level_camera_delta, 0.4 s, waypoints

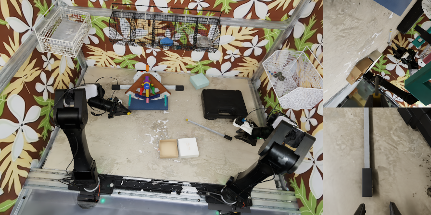R 413 823 410, -50 81 32, 48 -5 87, 29. L -153 784 512, 92 39 -9, 37 -76 53, 11. Camera 876, 2 82 57, 100 -3 0

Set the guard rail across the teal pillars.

R492498489496497503499 L500500500500500500489
